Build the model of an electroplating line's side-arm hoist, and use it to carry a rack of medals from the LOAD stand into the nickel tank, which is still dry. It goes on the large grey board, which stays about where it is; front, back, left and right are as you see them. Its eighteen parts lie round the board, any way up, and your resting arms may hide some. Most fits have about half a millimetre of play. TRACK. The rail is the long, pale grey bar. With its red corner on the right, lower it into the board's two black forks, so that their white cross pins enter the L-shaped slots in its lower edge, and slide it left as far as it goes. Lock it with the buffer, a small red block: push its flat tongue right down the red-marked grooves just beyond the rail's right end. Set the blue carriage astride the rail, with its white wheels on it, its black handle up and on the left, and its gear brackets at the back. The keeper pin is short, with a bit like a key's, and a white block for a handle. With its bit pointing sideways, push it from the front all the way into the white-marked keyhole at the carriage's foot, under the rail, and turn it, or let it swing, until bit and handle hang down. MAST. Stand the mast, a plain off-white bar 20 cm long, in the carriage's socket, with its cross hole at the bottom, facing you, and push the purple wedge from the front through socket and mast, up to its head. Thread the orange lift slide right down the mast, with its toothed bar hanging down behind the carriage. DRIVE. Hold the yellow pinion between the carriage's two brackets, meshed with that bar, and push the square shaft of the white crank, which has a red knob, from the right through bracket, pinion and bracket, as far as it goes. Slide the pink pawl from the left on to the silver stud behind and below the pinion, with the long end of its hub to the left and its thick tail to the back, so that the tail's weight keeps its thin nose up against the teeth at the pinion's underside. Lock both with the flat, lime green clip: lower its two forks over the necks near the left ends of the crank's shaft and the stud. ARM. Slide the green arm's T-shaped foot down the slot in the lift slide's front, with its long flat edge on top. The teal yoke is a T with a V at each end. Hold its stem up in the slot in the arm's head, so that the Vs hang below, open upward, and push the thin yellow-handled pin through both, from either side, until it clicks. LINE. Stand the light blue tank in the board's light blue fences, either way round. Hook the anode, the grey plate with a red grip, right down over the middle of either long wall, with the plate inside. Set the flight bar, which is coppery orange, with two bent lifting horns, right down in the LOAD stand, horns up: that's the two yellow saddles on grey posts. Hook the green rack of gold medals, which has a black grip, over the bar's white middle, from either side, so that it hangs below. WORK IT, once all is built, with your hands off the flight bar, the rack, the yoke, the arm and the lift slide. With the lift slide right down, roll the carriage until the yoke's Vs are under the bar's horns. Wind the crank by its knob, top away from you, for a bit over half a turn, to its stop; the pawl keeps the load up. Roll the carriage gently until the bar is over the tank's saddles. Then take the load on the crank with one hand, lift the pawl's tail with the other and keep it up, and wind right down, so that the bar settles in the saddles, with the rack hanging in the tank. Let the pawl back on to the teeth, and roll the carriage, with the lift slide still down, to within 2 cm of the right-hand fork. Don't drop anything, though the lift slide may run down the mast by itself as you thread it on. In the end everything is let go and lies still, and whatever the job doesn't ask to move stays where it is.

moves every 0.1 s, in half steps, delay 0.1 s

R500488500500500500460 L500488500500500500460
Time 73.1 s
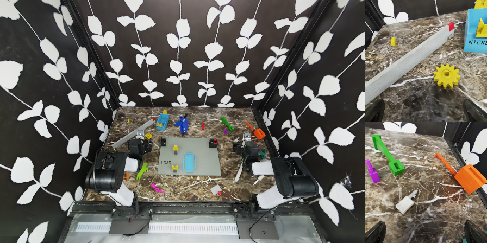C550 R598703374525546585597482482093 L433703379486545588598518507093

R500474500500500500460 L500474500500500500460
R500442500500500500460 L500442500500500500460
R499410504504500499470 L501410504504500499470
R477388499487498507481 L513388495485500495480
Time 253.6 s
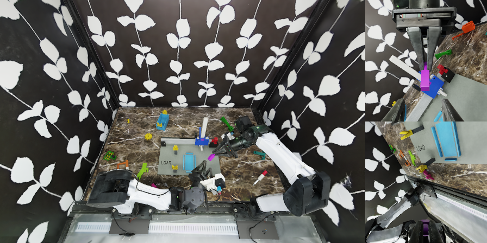C550 R537665335420560492557571459005 L529664320548508587558572461043

L516498527503510495500
L524496526503510495500
L527500521502508498500
L530506516502508500500
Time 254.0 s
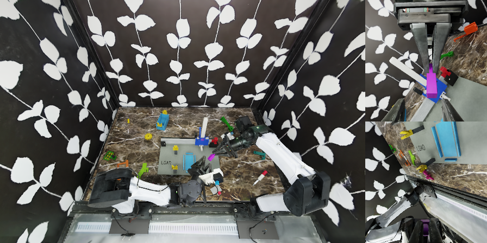C550 R537665335420560492557571460005 L529664326550507586559571461043

L526502509
L526496509
L526492509
L527492513
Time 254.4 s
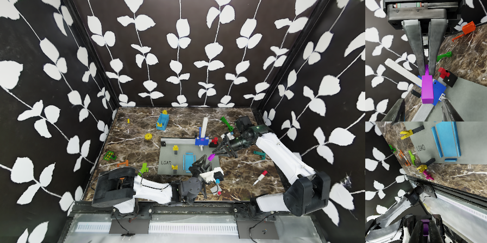C550 R537665335420560492557571460005 L531666328552507585557572460043

L528494514
L525494513
L522494508
L519494502
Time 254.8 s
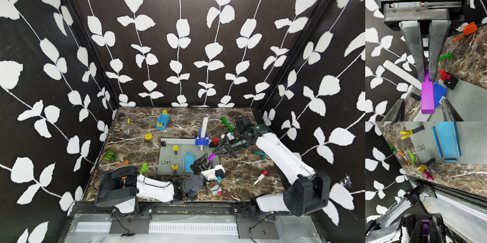C550 R537666335420560492557571460005 L533666330552507585557572460043

L516494501
L516494501
L513494501
L506496501
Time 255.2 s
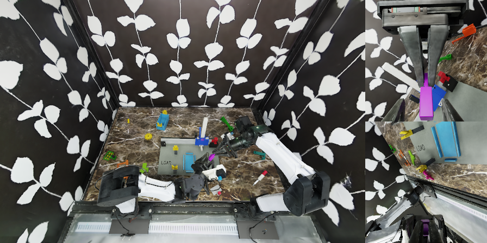C550 R537666335420560492557571459005 L534665330552506585557571459043

hold
hold
hold
hold
L500500500500498500460
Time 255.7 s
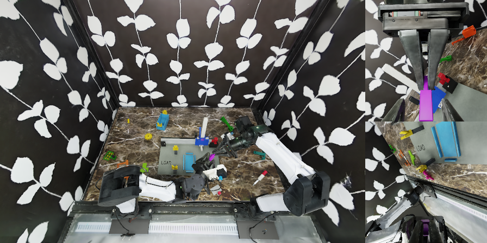C550 R537666335420560492557571459005 L535665330553506585557571459043

L500500500500498500460
L500500500500498500479
L500500500500500500488
L500500500500500500488
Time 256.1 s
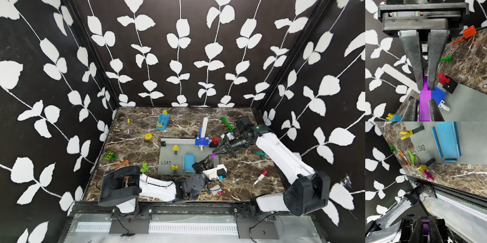C550 R537666335420560492557571459005 L535665330552506585558571459013

L500500500500500500488
L500500500
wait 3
R500500500500500498514
R500500500500500498510
R500500500500500498507
hold
hold
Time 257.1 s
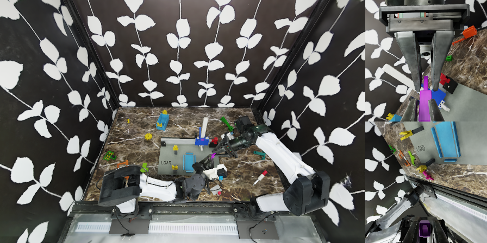C550 R538666336420560492558571459015 L535665330552506585558571460013

hold
R506492501
R512488499
R517482502
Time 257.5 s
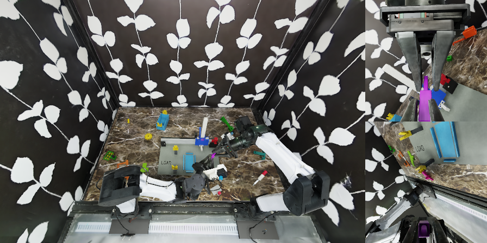C550 R538666335421561492558570459015 L535665330552506585558571460013

R519478502
R523476503
R525476501
R518480498
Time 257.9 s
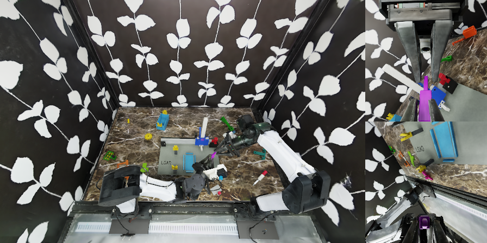C550 R540664336421561492558570459015 L535665330552506585558571460013

R516480497
R515482495
R516480499
R516480499501500504500
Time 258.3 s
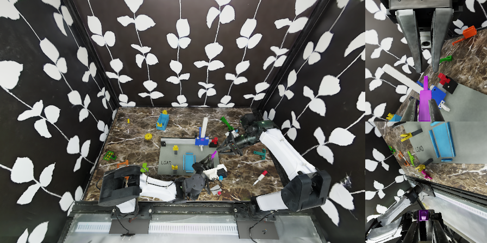C550 R543662337421561492559570459015 L535665330552506585558571460013

R516478499
R516478497
R510480498
R505484495
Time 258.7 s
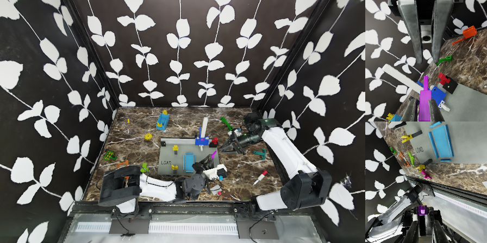C550 R546661337421561493559570459015 L535665330552506585558571460013

R501486496
R500488498
R500488500
R500488500
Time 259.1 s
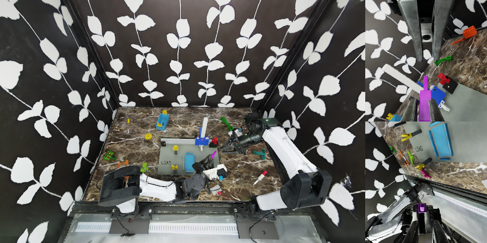C550 R546660337422562492559570460015 L535665330552506585558571460013

R500488500
R498492498
R498494498
hold
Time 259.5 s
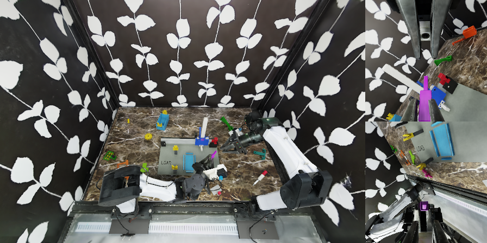C550 R546659337421561492558571460015 L535665330552506585558571460013

hold
hold
hold
R506500511502500500500 L500506502496498501490
R512500520504500501500 L501508506493496497490
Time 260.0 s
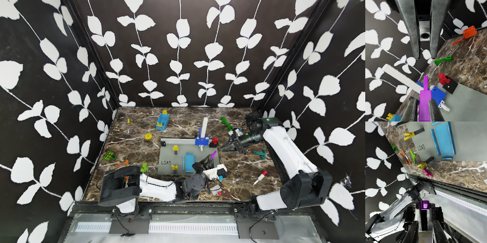C550 R546659337420560492557571460015 L535665330552506585558571460013

R521516540505500503500 L504516511489494494490
R524532554501498506500 L508522519483490487490
R521550559500498508500 L508526527478486484490
R517560558498496509500 L505526532475482481490
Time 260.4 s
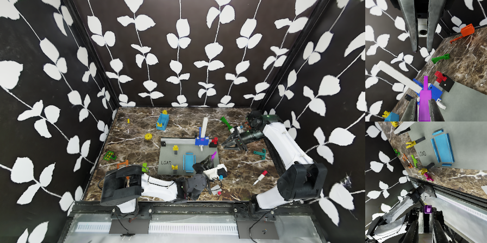C550 R550662343419558493556572459015 L536668331551509585559568457013

R513558552500496510500 L503524532477480478490
R511564549501498512500 L503526532477478478490
R513568548503498512500 L501530535477476478490
R512572546503500512500 L497530535477476478490
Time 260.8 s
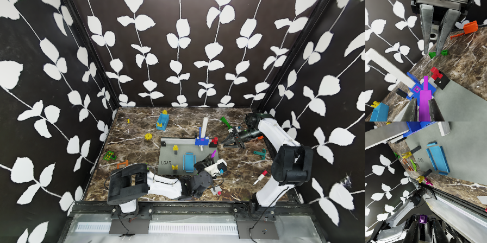C550 R553672352416554491552573455015 L537672335546515588568558455013

R512580538499500513500 L495528536476474476490
R511586532497500513500 L493528534478474476490
R510588527495500513500 L493528534478472476490
R505564513498500511500 L490534539478468474490
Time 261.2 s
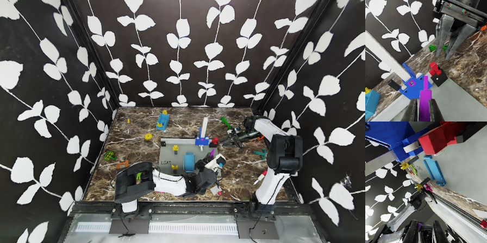C550 R555684359413549490547575453015 L537677340538520590578546457013

R501536504501500506500 L489540545477464470490
R497512495 L484542550479460468490
R497504495 L480546549479458468490
R496504493 L478542550481458467490
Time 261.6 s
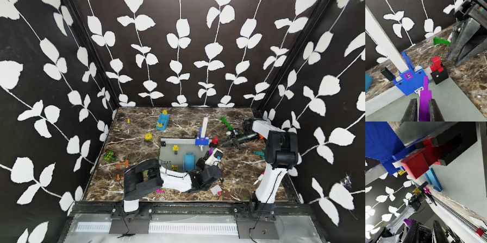C550 R556690361412546491545576453015 L537682346527526593589531465013

R498504490 L476540550483458467490
R498504492 L474538549487458468490
R499500494 L472534543490462473490
L476526532494470481490
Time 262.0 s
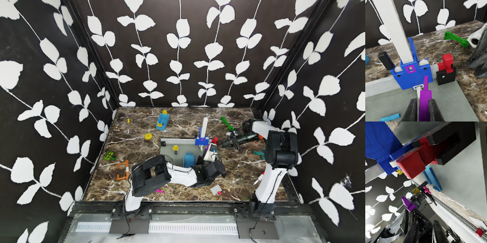C550 R556690360412546490545576453015 L535688353515531594597513480013

L477518527497476484490
L481512525499478488490
L483510526500480490490
L484508522501482494490
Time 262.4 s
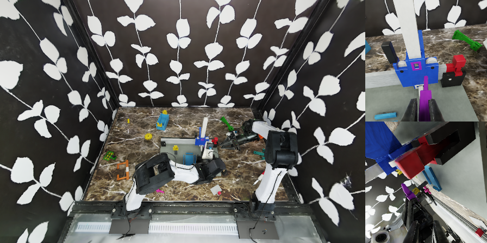C550 R556691360412546490544576453015 L533692357509533594599504489013

L484506522499484496490
L486506521500486498490
L487506523502486498490
L486506521502488500490
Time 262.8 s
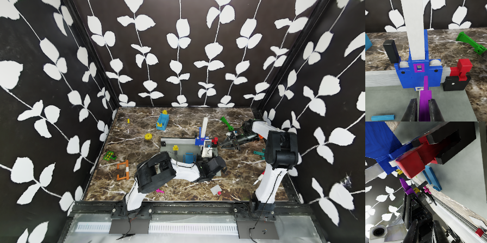C550 R556690360412546490544576453015 L533692359506534594600500494013

L487506517502490502490
L490500512502492502490
L492498510502492500490
L494498510502492500490
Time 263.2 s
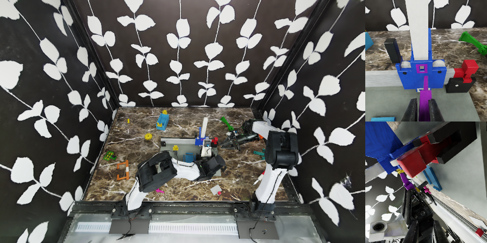C550 R556690360412546490545576453015 L532693361505534594600500495013

L494498510502492500490
L493498508502494502490
L491500506501494504490
L491502504
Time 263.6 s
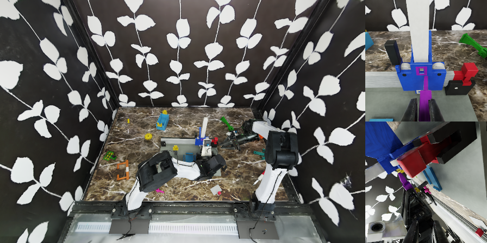C550 R556690360412546490545576453015 L532693361504533594600498497013

L495502503
hold
hold
hold
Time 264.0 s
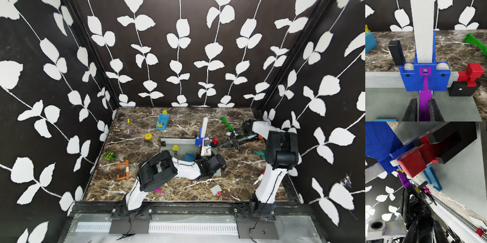C550 R556690360412546490545576453015 L531693362501533594600500499013

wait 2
L500498502
L501498504502500500490
L499500506
L500498508502500502490
L502498508
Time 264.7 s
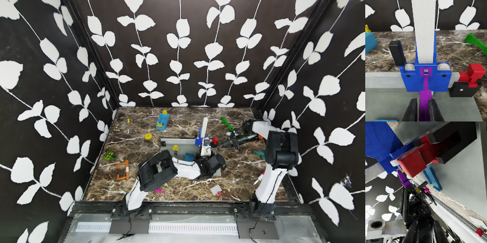C550 R556690360412546490545576453015 L531693362501533594600500499013

L503498505
L505496503
L504494501
L504494501
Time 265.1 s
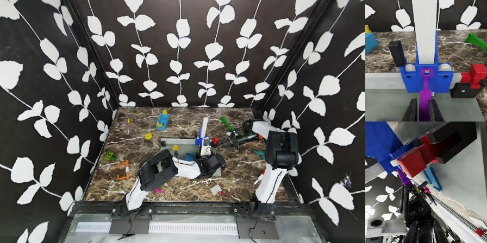C550 R556690360412546490545576453015 L530694363500533594600501499013

L502494502
L502496502
hold
hold
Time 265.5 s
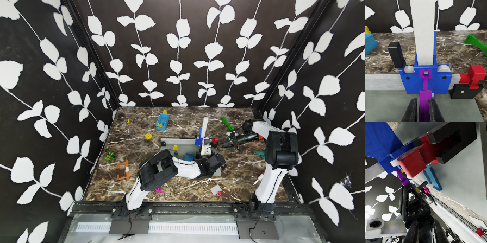C550 R556690360412546490545576453015 L531693363501533595600501499013

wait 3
L498500500
L499500504
L499500506
L500502508
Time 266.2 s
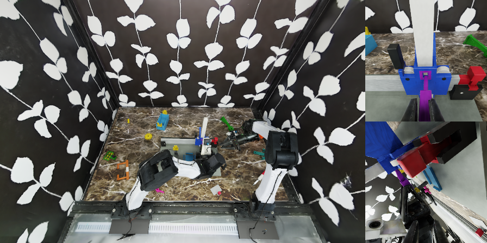C550 R556690360412546490545576453015 L531693363501532595600501499013

L502502508
L504502507
L503502505
L503500505
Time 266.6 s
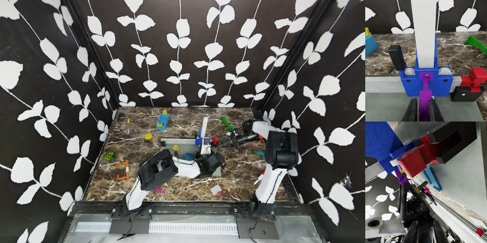C550 R556690360412546490545576453015 L531693364500532595600501499013

L503500505
L503502505
L503502505
L503500503
hold
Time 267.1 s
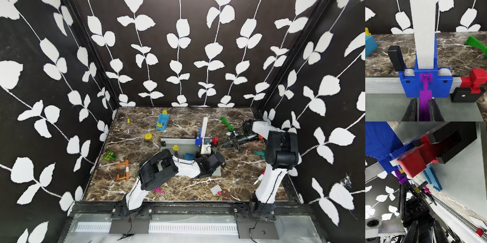C550 R556690360412546490544576453015 L531693365500532595600501499013

hold
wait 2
L501502506498502502509
L501502514
L503502522
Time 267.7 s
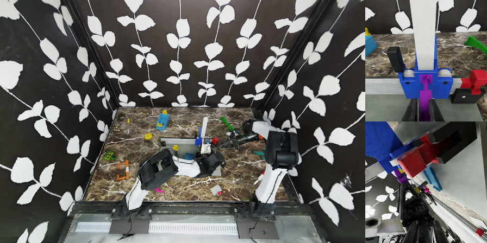C550 R556690360412546490545576453015 L531693366500532595600501499013

L503502524
L501502516
L501500514502500500500
L501498514
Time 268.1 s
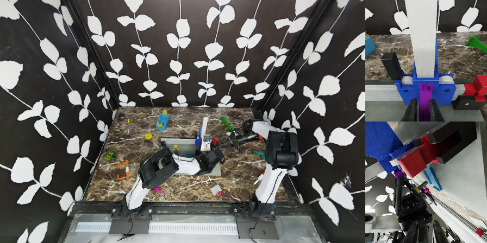C550 R556690360412546490544576453015 L531693369500533594600502499014

L501498514
L499496515502498498500
L495494513503496497500
L494494511
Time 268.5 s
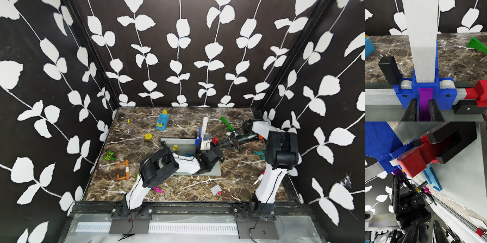C550 R556690360412546490544576453015 L531693370500533595600502499014

L494494511
L494494511503496497500
L494494511503496495500
L494494511503496495500
L494494510503496495500
L494494510503496495500
L496494509503496495500
L496494509
L496494509503496495500
L496494509
L496494509503496495500
L496494509
L496494509
L500496502502498498490
